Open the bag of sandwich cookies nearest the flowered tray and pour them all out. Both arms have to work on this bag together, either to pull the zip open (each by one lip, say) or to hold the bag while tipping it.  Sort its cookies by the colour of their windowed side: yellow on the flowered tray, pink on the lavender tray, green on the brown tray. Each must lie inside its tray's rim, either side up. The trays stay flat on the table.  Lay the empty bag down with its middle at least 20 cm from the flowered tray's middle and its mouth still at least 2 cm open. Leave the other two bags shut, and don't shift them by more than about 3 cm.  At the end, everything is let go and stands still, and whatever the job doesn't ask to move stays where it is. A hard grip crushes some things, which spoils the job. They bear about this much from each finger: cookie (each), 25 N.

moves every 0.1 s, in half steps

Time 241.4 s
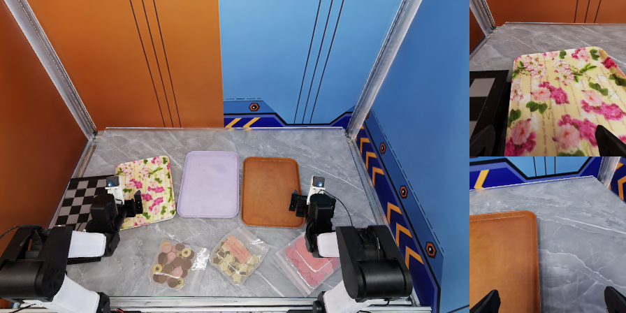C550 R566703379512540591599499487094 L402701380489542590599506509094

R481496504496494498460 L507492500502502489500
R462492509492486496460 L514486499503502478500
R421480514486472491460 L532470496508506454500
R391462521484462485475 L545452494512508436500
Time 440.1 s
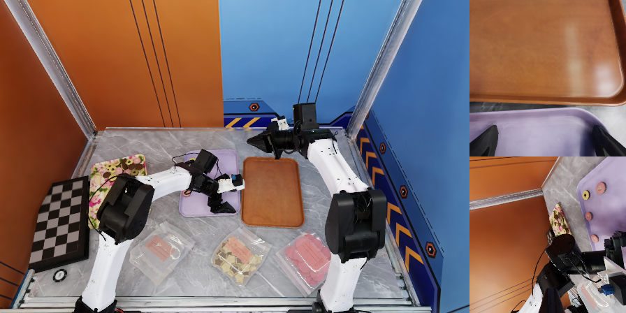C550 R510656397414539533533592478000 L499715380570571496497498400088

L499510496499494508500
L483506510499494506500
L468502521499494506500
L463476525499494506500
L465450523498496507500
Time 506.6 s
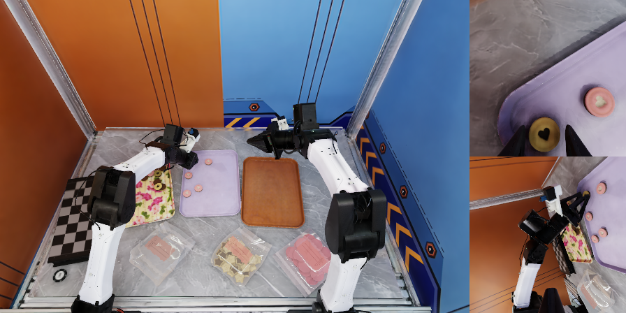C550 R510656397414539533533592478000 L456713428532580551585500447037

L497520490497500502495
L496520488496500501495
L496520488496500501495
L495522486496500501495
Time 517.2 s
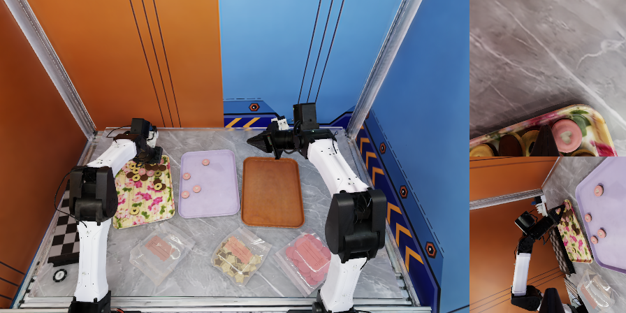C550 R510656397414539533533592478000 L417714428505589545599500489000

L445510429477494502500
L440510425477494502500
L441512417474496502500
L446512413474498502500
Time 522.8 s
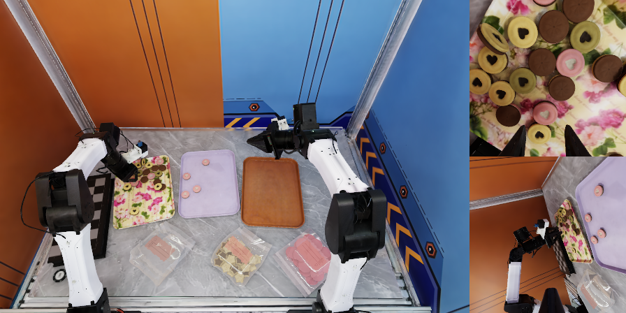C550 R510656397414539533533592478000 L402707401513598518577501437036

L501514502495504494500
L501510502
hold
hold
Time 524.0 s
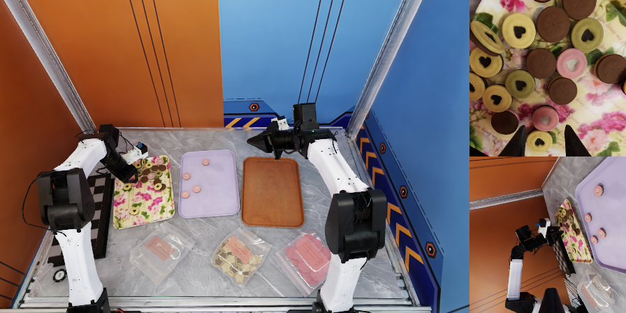C550 R510656397414539533533592478000 L402710402515598516577498436036

L496546495
L499538496
L499526498
L499518498
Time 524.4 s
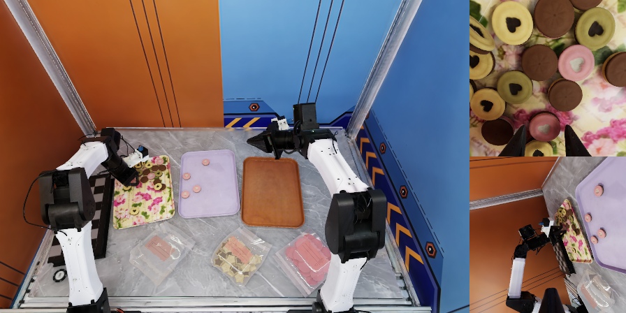C550 R510656397414539533533592478000 L402714401515598515577498436036

L499516498500500500495
L499518496500500500495
L499514496500500500495
L500508497500500500495
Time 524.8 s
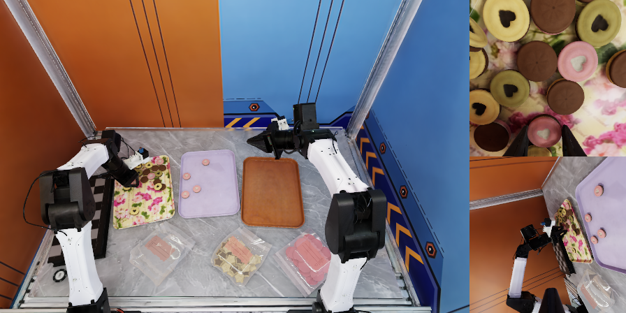C550 R510656397414539533533592478000 L402716401515598515577498436030

L498500501
hold
hold
hold
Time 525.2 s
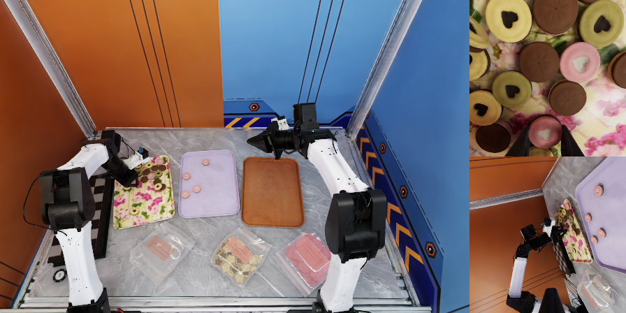C550 R510656397414539533533592478000 L402716401515598516577498436029

L502488499
L500476497
L502450499
L501424502
L501428504
L500446500
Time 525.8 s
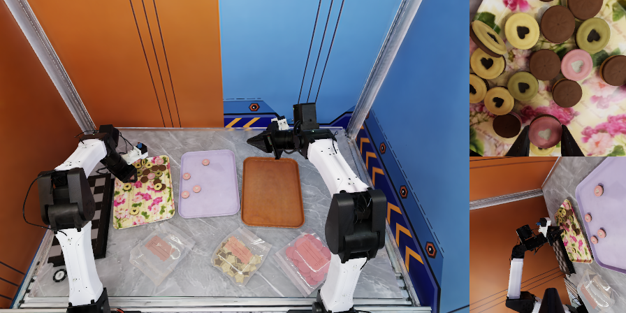C550 R510656397414539533533592478000 L402710402515598516577498436029

L501466492
L502470493
L502468499
L500468500
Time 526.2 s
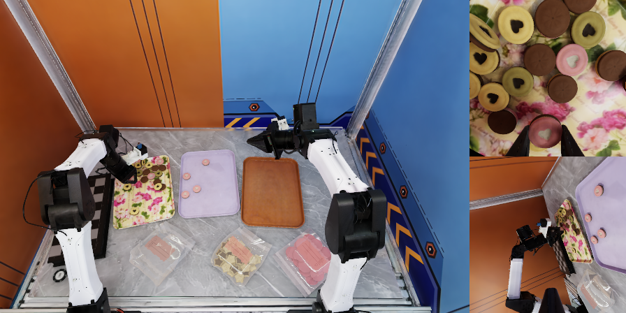C550 R510656397414539533533592478000 L402710401516598513577497436029

L500470503
L499472506
L499478506
L500486503
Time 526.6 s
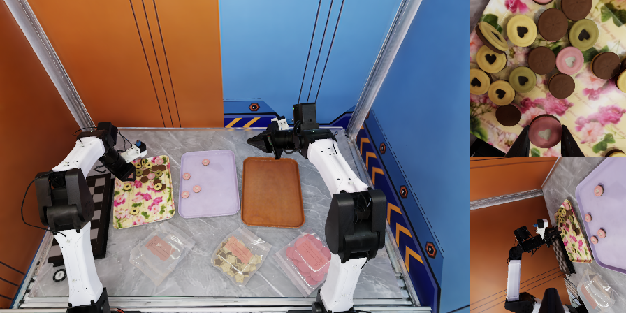C550 R510656397414539533533592478000 L402706401515598516577498436029

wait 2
L500504500
L500504500
L500504500
L500504500
L500504500
L500504500
L500504500
L500504500
L516502495
L534500489
L579500476498498501500
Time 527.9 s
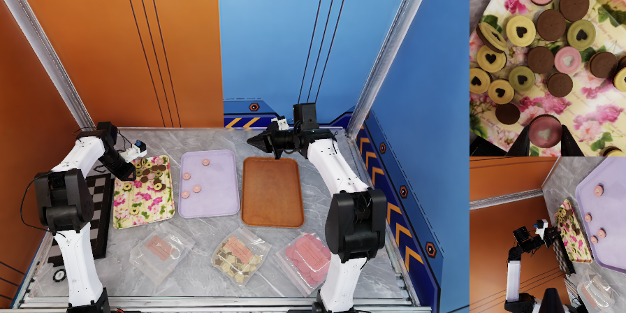C550 R510656397414539533533592478000 L403706400516598515577498436029

L619498462498496501500
L653494458501494502500
L663494461504490502500
L657498463505486504500
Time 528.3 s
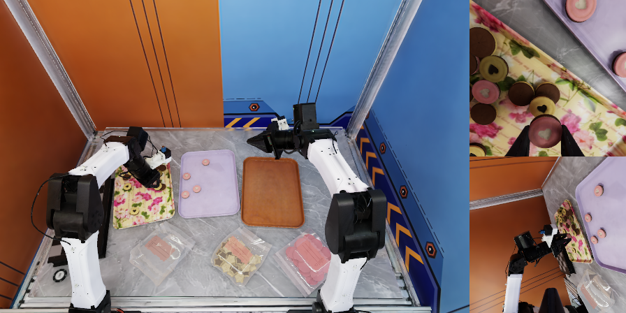C550 R510656397414539533533592478000 L429706392516598513574496433029

L651504462505482504500
L643506464504480502500
L637506463504480502500
L626512469505480504500
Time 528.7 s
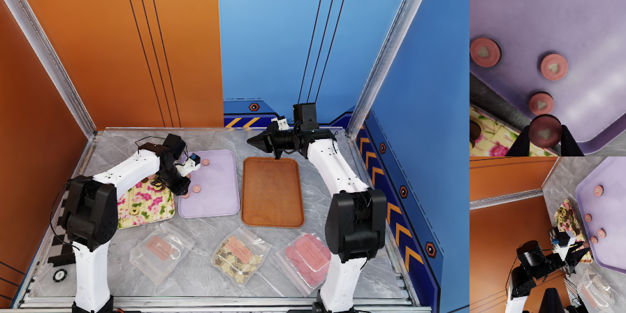C550 R510656397414539533533592478000 L455706385516598513575497434029

L617524470505480504500
L582542484505482504500
L550562497502484503500
L520566507501486504500
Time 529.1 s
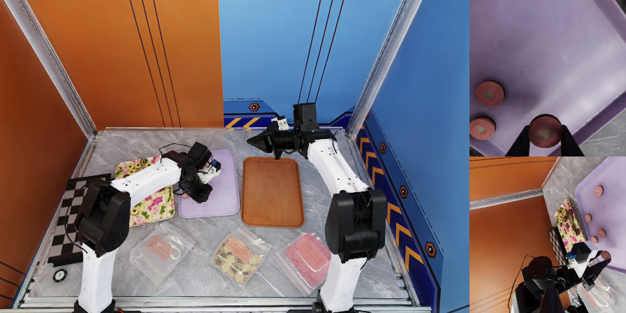C550 R510656397414539533533592478000 L471708380517597516576497435029

L497566510500486507500
L492552506500490507500
L494538505500492507500
L494534505500494507509
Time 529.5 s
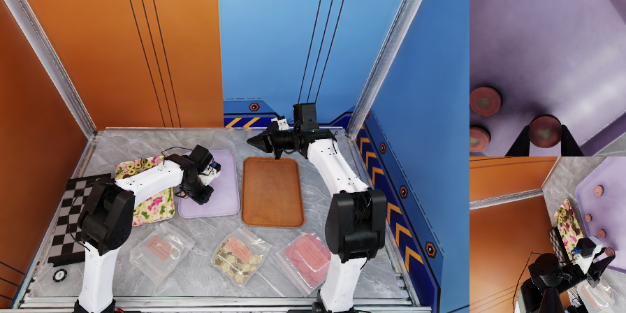C550 R510656397414539533533592478000 L471711380517597517578497438030

L494534502500494507509
L493534500498496507505
L493534500498496507500
L493532498498496507500
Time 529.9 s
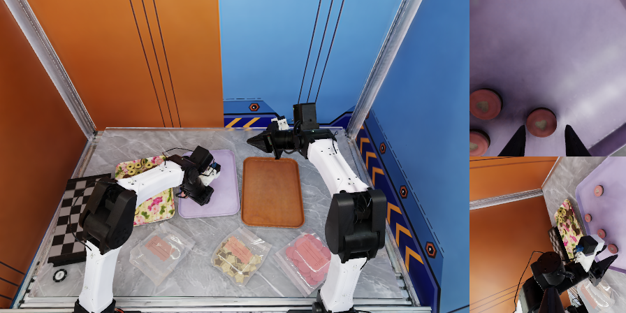C550 R510656397414539533533592478000 L470713381515597517579498439037

L495522496
L497508500
hold
hold
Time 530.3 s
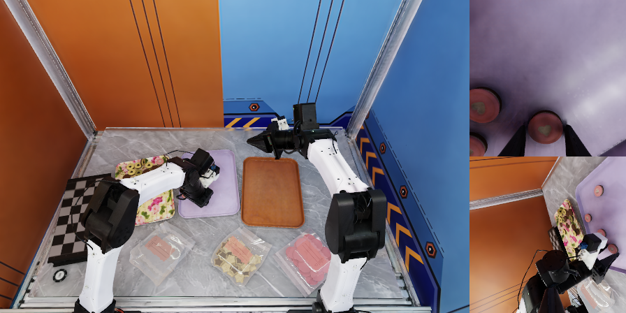C550 R510656397414539533533592478000 L469715381513598517580500440037

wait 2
L500484500
L500470500
L502450499
L503430500
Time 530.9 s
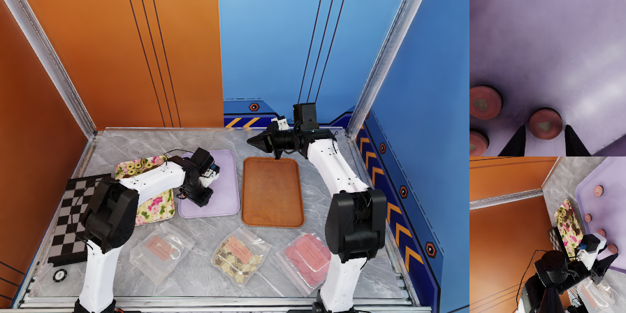C550 R510656397414539533533592478000 L469714381512598516580500440037

L500434503
L493446500
L474460502
L462462509502500499500
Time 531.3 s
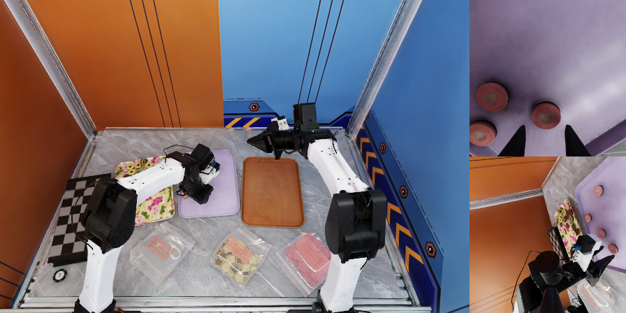C550 R510656397414539533533592478000 L468711381512598515580499440037

L421460524503496498500
L386460537505494496500
L359460542505494496500
L353464544505498496500
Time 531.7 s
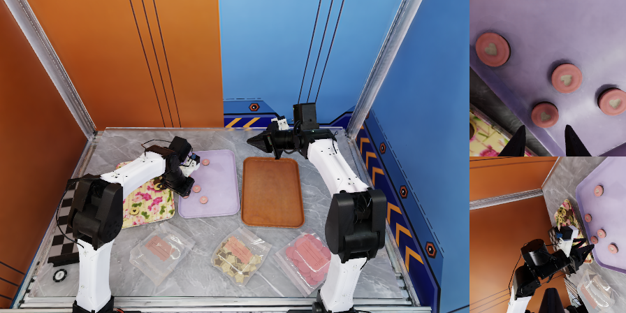C550 R510656397414539533533592478000 L449709389509598516585501447037

L359468542504502495500
L367470539504504495500
L370470539502504493500
L370468547504504495500
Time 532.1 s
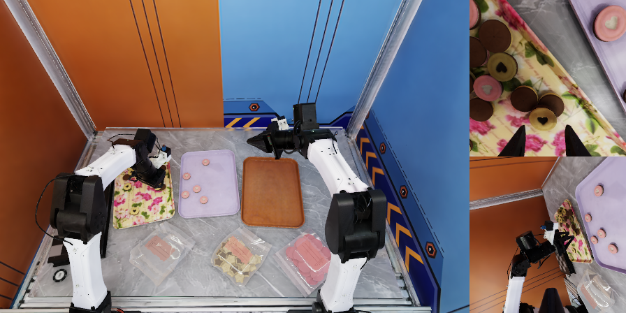C550 R510656397414539533533592478000 L424707396509598518588501453037

L370476549501504494500
L369492542499504496500
L381508531496506495500
L395516526494506495500
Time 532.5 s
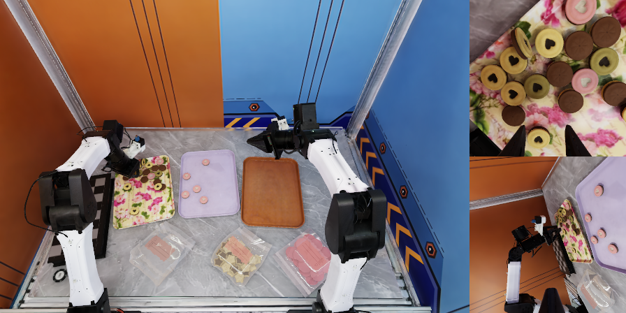C550 R510656397414539533533592478000 L400707405507598521590502457037

L432516518495510494500
L461516511497512492500
L490506500497512492500
L504496499500510493500
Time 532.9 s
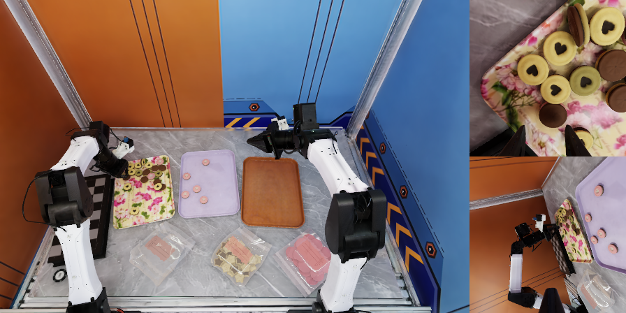C550 R510656397414539533533592478000 L390710407508598519590501457037

L513490500501508494500
L513490500501506494500
L512490499501506494500
L512490499501506494500
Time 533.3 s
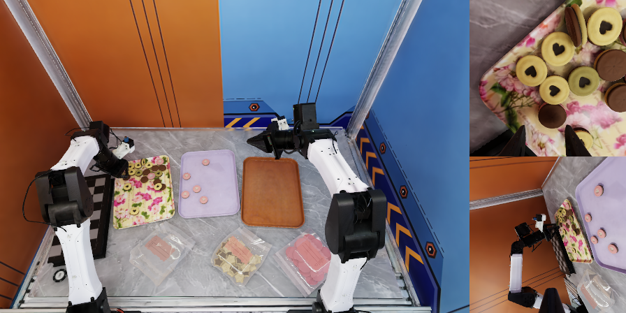C550 R510656397414539533533592478000 L390710407508598518590501456037

L510490500501506494500
L508490501
L504492502
hold
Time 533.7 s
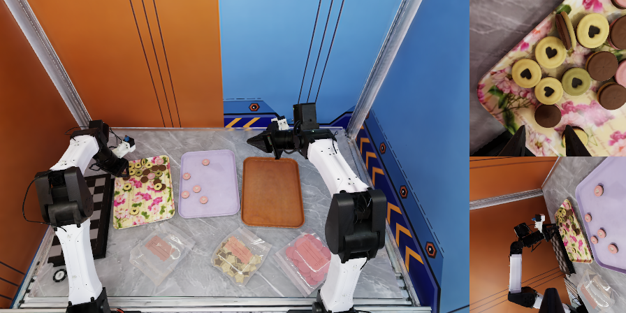C550 R510656397414539533533592478000 L392709407511598519589499454037

hold
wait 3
L501512502
L504524502
L503536500
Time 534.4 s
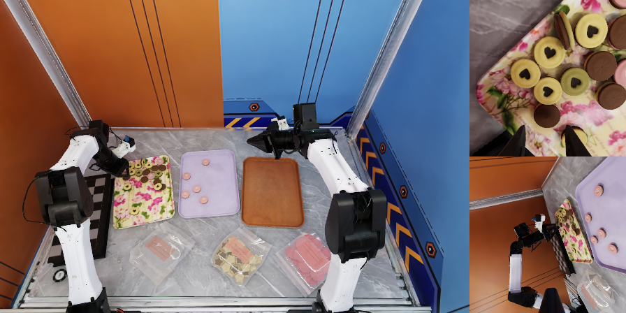C550 R510656397414539533533592478000 L392710407511598519588499453037

L503546498
L503544498
L502538499
L503530500
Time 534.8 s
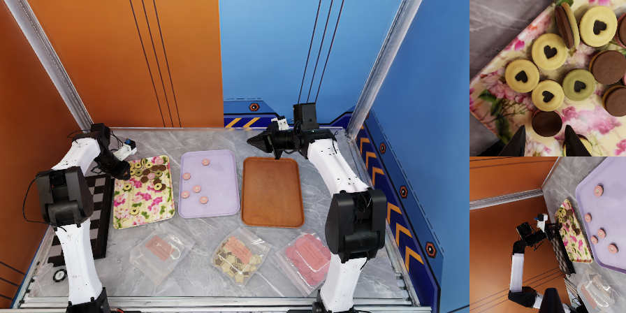C550 R510656397414539533533592478000 L392713407511598519588499453037

L503526498
L504524495497498500495
L504524495497498500495
L504524495497498500495
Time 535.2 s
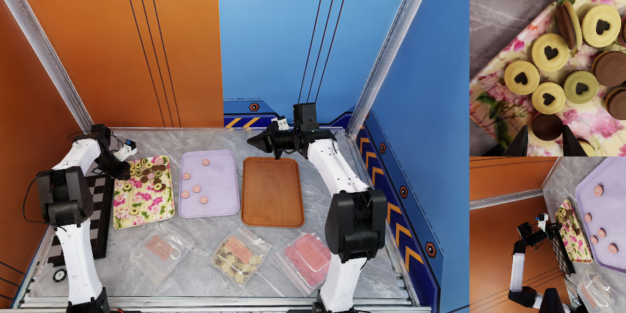C550 R510656397414539533533592478000 L392714407511598519588499453032

L502518496497498500495
L502512499
L502506499
L502504499
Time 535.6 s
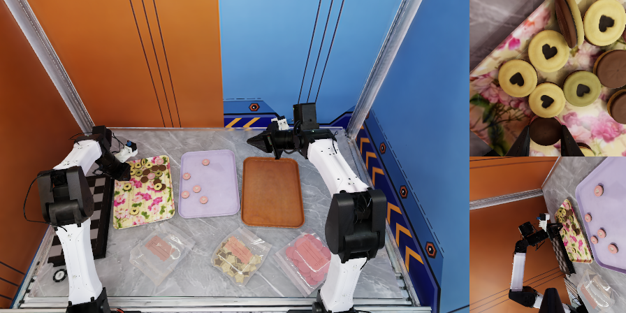C550 R510656397414539533533592478000 L392715407511598519589499454029

L502504499
L500504497
L500492497
L500480497
L500454497
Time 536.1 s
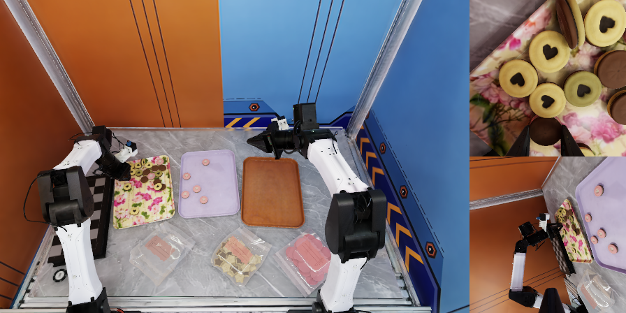C550 R510656397414539533533592478000 L392715407511598519589498454029

L500430500
L500432503
L497448500
L497472492
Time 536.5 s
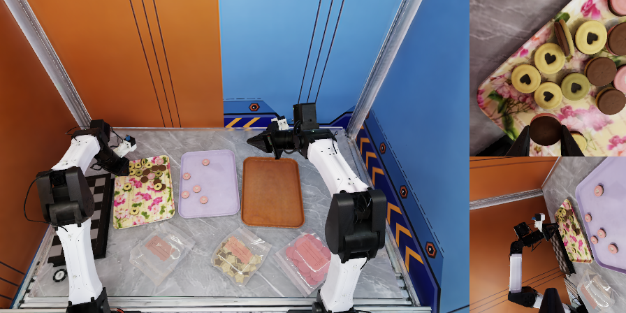C550 R510656397414539533533592478000 L392709408511598519589499454029

L497478490
L496476495
L496476498
L496476501
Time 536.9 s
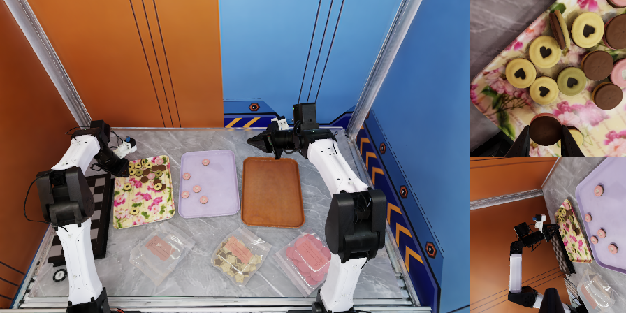C550 R510656397414539533533592478000 L393709407512598517589497454029

L495476504
L496480505
L497486502
L498488501
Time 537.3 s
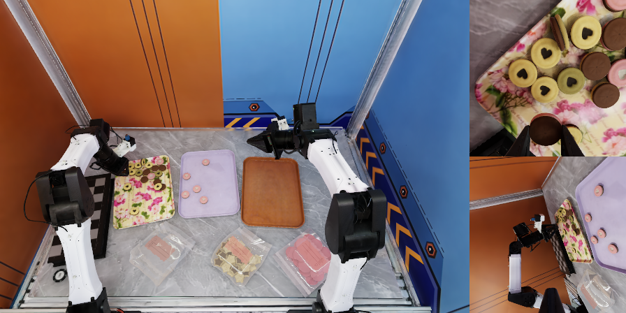C550 R510656397414539533533592478000 L393708407512598517589498454029

L497490502
L498490501
L500490503
L500490503
L498492501
L498496501
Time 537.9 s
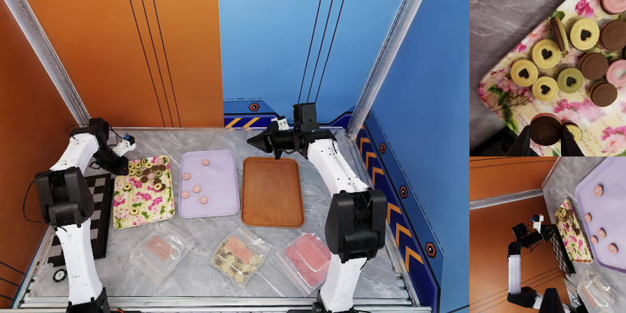C550 R510656397414539533533592478000 L393707407511598518589498454029

hold
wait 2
L516500498500502500500
L532498493500504500500
L580498483500506500500
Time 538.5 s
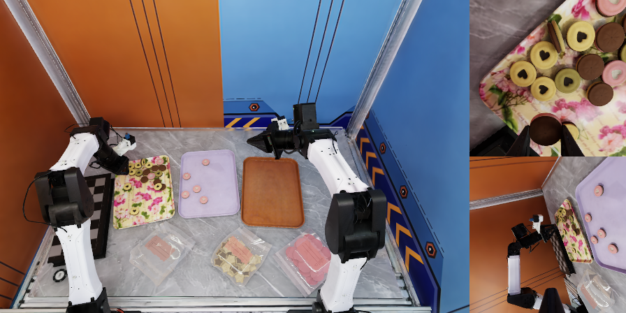C550 R510656397414539533533592478000 L394706407511598519588499453029

L623500471498508501500
L653506468497508500500
L659510472500506500500
L654514473500502500500
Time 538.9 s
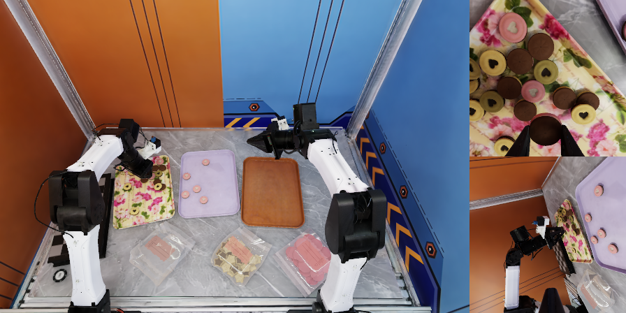C550 R510656397414539533533592478000 L420704401513598517583499445029

L653518471500500500500
L656516471500498500500
L660516471500498500500
L661514468500498500500
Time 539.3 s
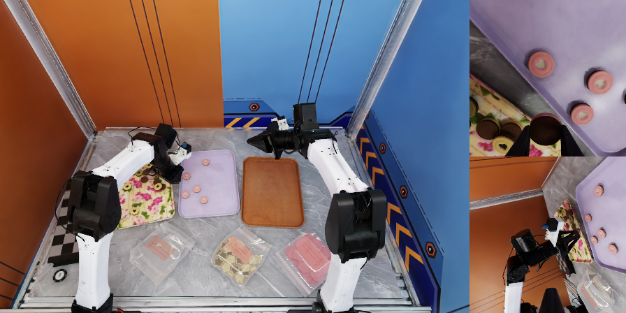C550 R510656397414539533533592478000 L448704396514598516580499440029

L660516471500496500500
L640528481500496500500
L620552483497494502500
L572586484489492506500
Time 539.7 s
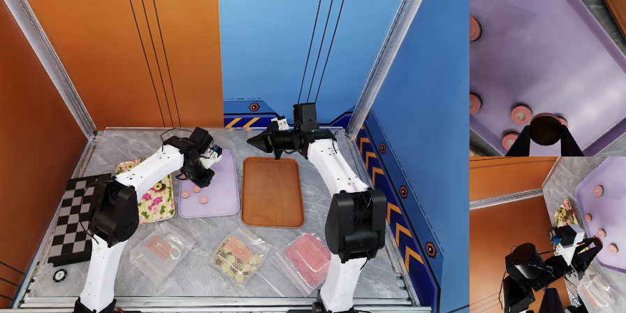C550 R510656397414539533533592478000 L474702391517597519577499436029

L541602492490490507500
L513588500493490508500
L502572506496492505500
L498560504496494505500
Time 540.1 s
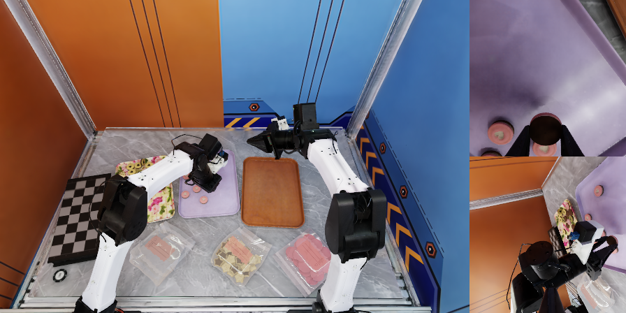C550 R510656397414539533533592478000 L477708391516597519579499438029

L494558499494494505500
L493556498494496505509
L492558496492496506509
L494558495492498506505
